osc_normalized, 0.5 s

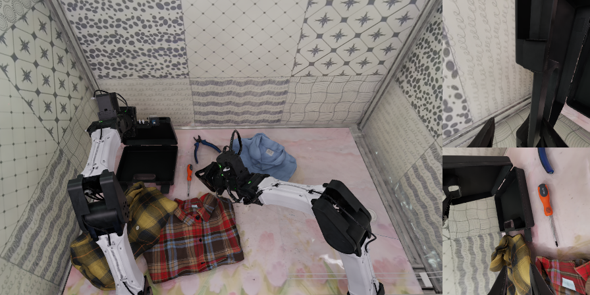R 386 153 140, 49 72 -50, -19 -47 -86, 25. L 583 403 231, 81 -2 -59, -59 1 -81, 50. Camera -112 77 893, 64 0 -77, -1 -100 -1

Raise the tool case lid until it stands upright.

[-0.073, -0.349, 0.047, -0.162, -0.022, 0.120, 0.24, 0.085, 0.001, 0.022, -0.005, -0.030, -0.004, -0.05]
